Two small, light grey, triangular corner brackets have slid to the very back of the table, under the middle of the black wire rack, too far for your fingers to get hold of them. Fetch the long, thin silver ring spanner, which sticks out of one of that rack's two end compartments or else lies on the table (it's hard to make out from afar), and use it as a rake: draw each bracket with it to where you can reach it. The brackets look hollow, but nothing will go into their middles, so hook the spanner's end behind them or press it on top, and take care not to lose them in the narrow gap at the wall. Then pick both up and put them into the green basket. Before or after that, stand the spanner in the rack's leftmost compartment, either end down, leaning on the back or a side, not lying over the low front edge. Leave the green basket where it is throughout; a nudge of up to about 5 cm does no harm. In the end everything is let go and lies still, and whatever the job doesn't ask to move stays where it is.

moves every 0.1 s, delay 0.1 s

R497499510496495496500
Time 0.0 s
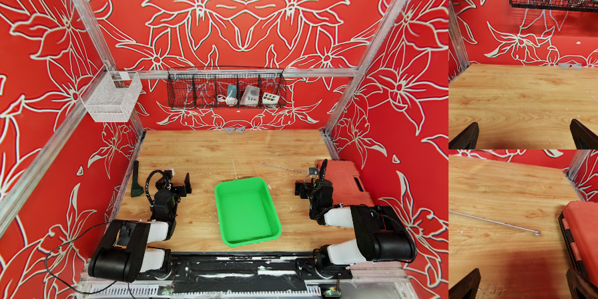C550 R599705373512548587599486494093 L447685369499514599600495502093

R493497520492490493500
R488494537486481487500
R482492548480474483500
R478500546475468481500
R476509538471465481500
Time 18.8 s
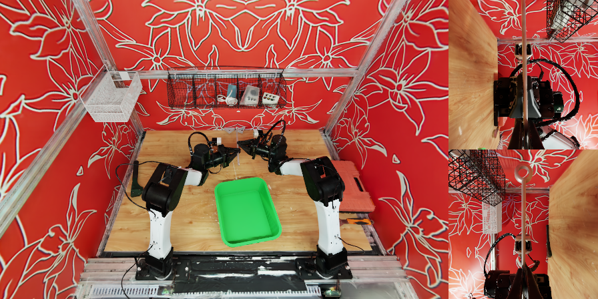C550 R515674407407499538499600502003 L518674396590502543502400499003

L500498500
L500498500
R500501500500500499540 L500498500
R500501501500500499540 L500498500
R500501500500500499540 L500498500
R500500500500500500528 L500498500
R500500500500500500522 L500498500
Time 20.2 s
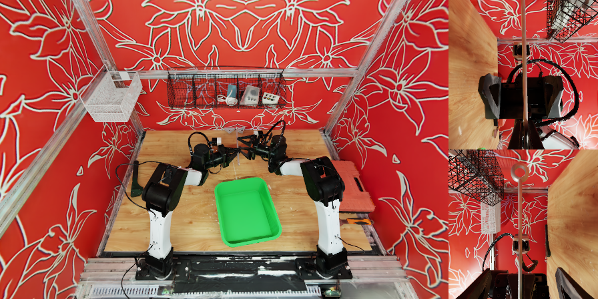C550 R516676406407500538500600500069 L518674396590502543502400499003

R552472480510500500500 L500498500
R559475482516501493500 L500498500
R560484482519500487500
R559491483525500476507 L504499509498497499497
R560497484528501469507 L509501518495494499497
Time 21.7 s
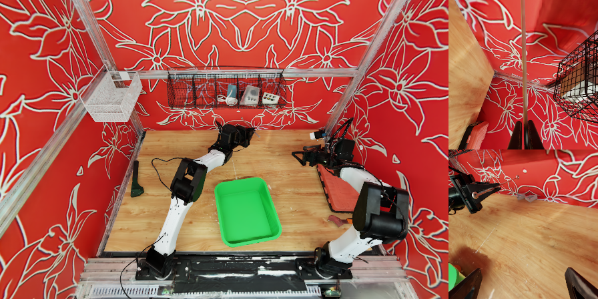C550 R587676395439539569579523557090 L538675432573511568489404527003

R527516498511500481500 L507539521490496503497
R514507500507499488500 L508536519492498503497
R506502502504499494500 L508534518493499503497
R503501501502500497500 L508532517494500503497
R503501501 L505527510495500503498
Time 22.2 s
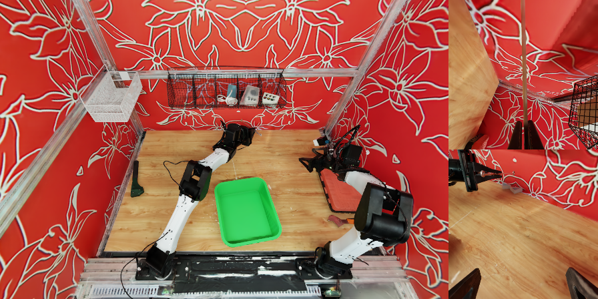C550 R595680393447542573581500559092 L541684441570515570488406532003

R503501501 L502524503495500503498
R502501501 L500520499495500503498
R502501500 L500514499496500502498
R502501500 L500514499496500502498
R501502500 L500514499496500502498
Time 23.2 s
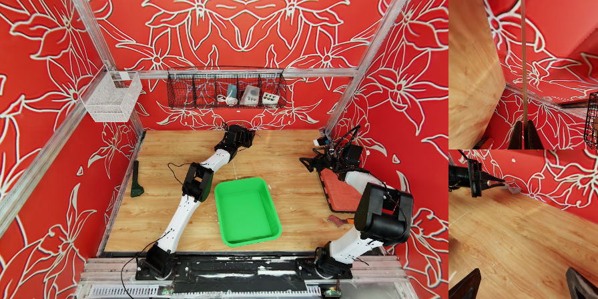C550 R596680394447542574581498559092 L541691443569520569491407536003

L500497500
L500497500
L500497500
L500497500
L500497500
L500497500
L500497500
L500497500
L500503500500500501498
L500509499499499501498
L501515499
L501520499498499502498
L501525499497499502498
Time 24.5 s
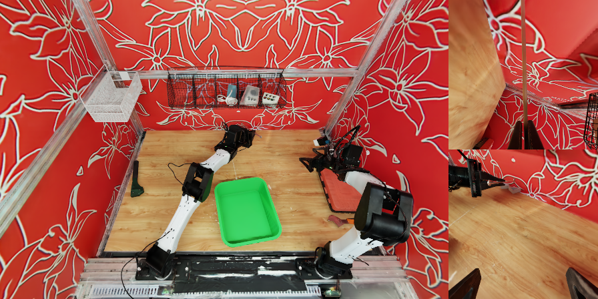C550 R596680394447542574581499558092 L541691443569520570490407536003

L501530499496499503498
L501532498497499503498
L501530496497500502498
L503526489497501501498
L505525483497502500498
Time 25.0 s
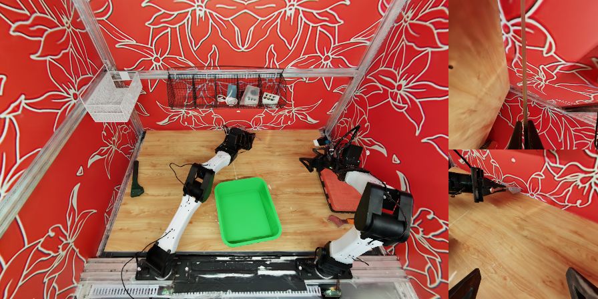C550 R596680394447542574581499558092 L542697442568522570491408538003

L508519473495503500498
L510514464491504499498
L513510456487505499498
L515508453486506499498
L515508452485506499498
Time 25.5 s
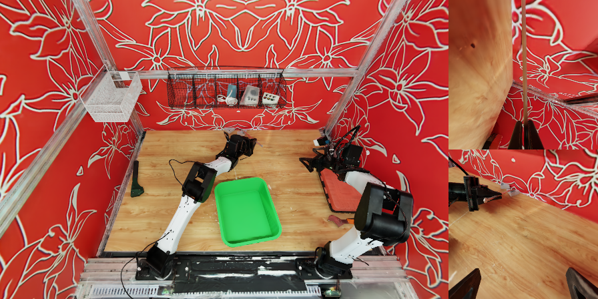C550 R596680394447542574581499558092 L544699433570519569490407536003

L513508452485506499498
L512508452485506498498
L511508452485506498498
L511508452484506498498
L511508452484506499498
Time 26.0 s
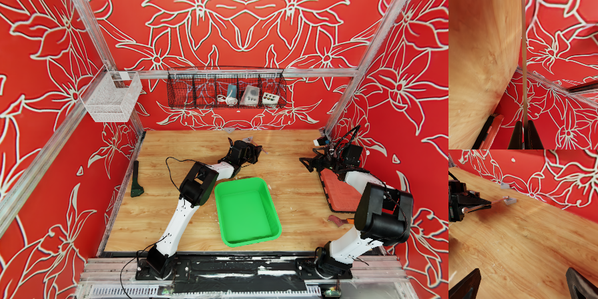C550 R596680394447542574581499558092 L549696418574522563490410543003

L510494456487505498498
L509481460490505497498
L505472472494504496498
L502464484498503495498
L499450494504502493498
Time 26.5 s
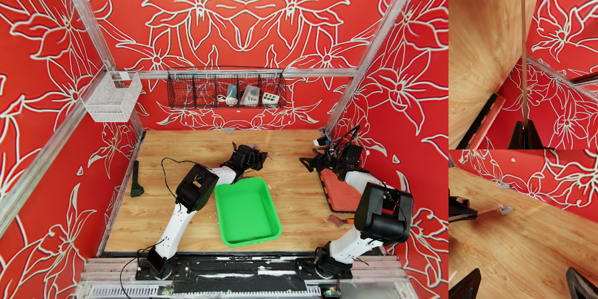C550 R596680394447542574581499558092 L554692405579524557489415551003

L499439496508501491498
L495441501509501492498
L492444506510500493498
L475465521507499501498
L458484536505497508498
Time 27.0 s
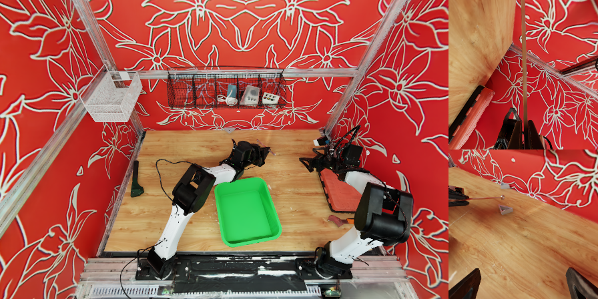C550 R596680394447542574581499558092 L554681405580516557484413547003

L442491547504495513498
L435496549503494517498
L438499545502496518498
L444503539500498519498
L460510531499500516498
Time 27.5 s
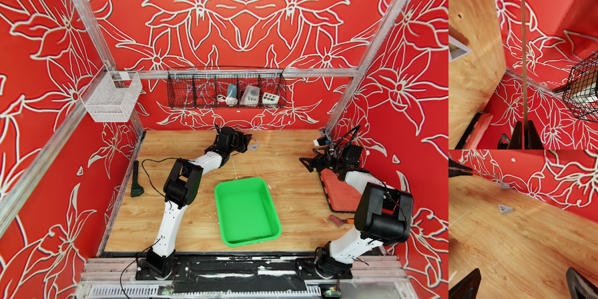C550 R596680394447542574581499558092 L531677424571523566491409542003

L473521526498501514498
L487534520496502512498
L495540517494503510498
L501537517495503507498
L502530519497502504498
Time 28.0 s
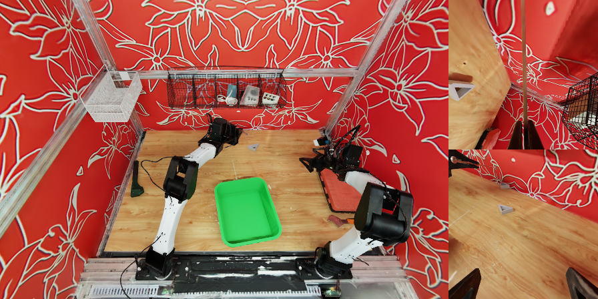C550 R596680394447542574581499558092 L523681436567531568501409541003

L502525520498502503498
L502524520498501503498
L499519513498501503498
L496514506497501503498
L494510501497501503498
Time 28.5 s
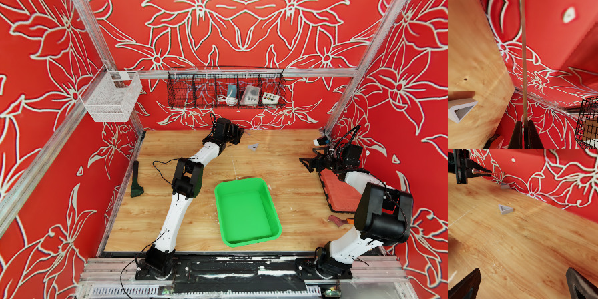C550 R596680394447542574581499558092 L526688443567532567503409541003

L494505501
L494505502
L494506501
L495505501
L497505501
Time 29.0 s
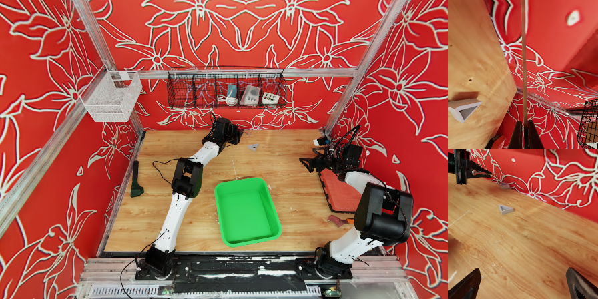C550 R596680394447542574581499558092 L525689443567534566504410542003

L500504500
L502503499
L502502499
hold
hold
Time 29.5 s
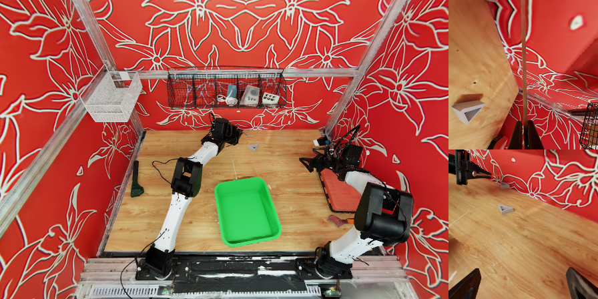C550 R596680394447542574581499558092 L524690444567535566505410543003

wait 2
L500505499
L500511499498500500498
L499516499
L499521499496500501498
L499522499496500501498
L499521500497500501498
L499519499
L499516498
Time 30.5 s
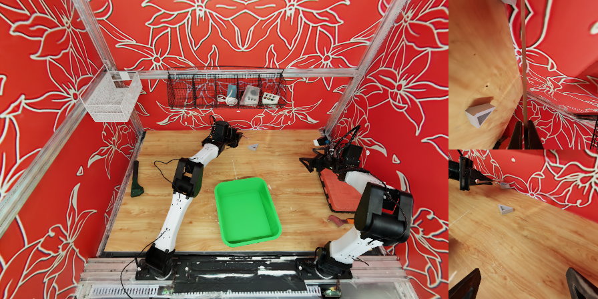C550 R596680394447542574581499558092 L524697443566538564507412546003

L496514491
L493517484499499499498
L489517473496499499498
L486516464492499498498
L484513458490499498498
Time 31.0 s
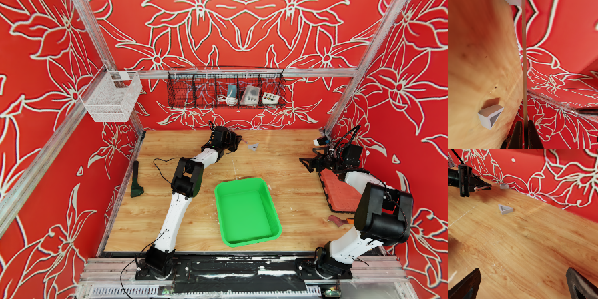C550 R596680394447542574581499558092 L523700440567534566507409540003

L483511456489498497498
L483510455488498497498
L483510454488498497498
L483510454488498497498
L483510453488499497498
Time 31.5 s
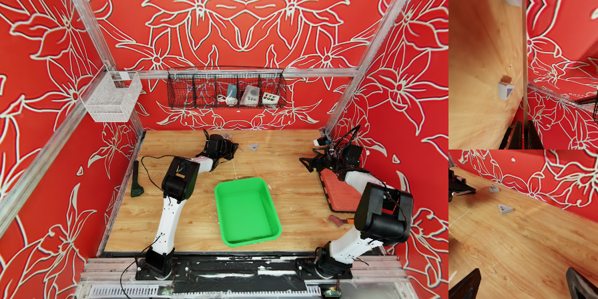C550 R596680394447542574581499558092 L517700425568534565506409541003

L483510453488499497498
L483510452488499497498
L482510452487498497498
L482510452487498497498
L484499457490498496498
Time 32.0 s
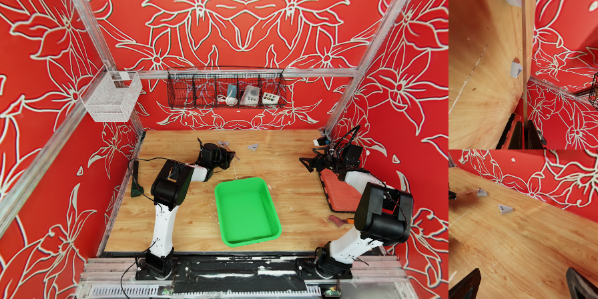C550 R596680394447542574581499558092 L512698410569534564504410543003

L486488462493499495498
L491477476497499494498
L495467488502499493498
L498452498508499493498
L499440501513499492498
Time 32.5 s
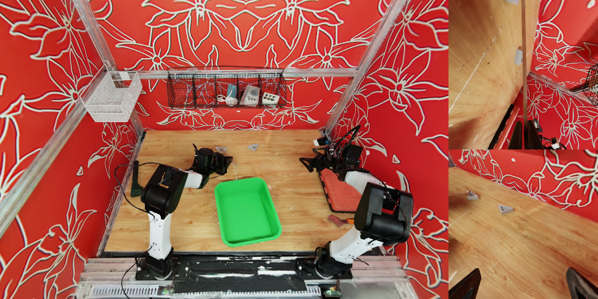C550 R596680394447542574581499558092 L509695400570533563501411546003

L491433501517498498498
L482431502520496504498
L465435500522493518498
L450444498523490529498
R491503506498501500500 L440453497522487538498
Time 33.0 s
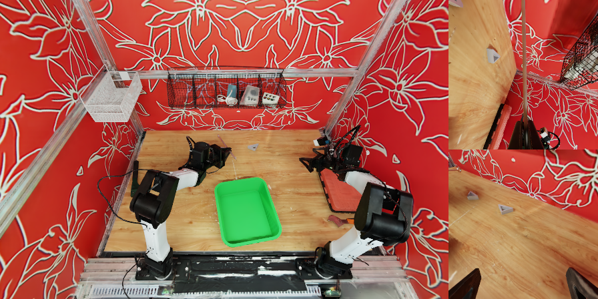C550 R596680394447542574581499558092 L505676401568525569505404529003

R483507513496503499500 L437462495521486542498
R475511522494505498500 L438467495519486544498
R469511529494507496500 L439467495519486545498
R471508534495509495500 L442457497521486545498
R474507535496511494500 L445446499523486545498
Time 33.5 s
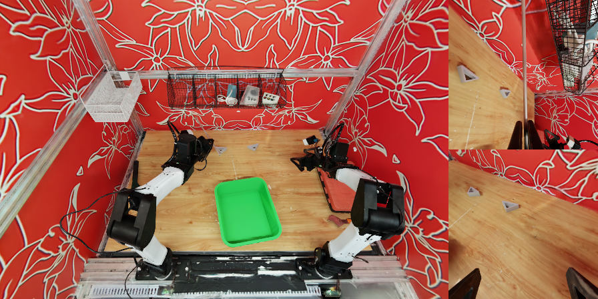C550 R586686398448549570581504558092 L484662400544531584548413508003

R476506536496512494500 L451441506524488544498
R476507536495513495500 L455442512523489544498
R475508536495513495500 L457434514524489544498
R475510534493513495500 L459426512526490543498
R474513531492513495500 L462420512527491542498
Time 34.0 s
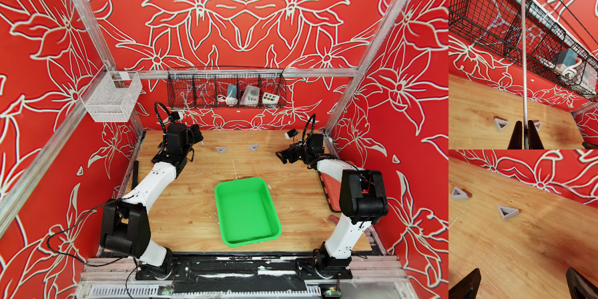C550 R572690410457558569586503551092 L469642406520521596585448493003

R474513530492513495500 L463419513527491540498
R474514528492512495500 L468428523524492534498
R474515528491512495500 L471438533520493529498
R474515528491512495500 L476455548514495521498
R473516527491512495500 L480468558509497514498
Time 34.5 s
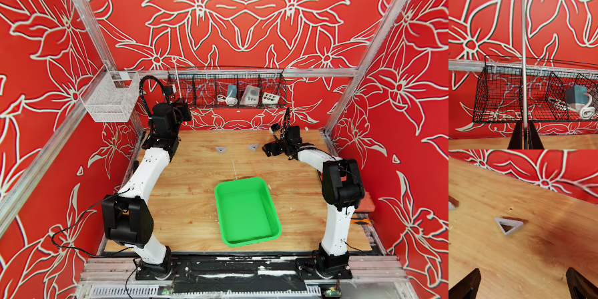C550 R559695422467567567590502543092 L457616417508498600599490492003

R473517524490512495500 L485480562505499508498
R473519523490511495500 L489489561502500504498
R476518520490511495500 L493497551
R479518517490510494500 L495502542
R490514507492508495500 L497506534
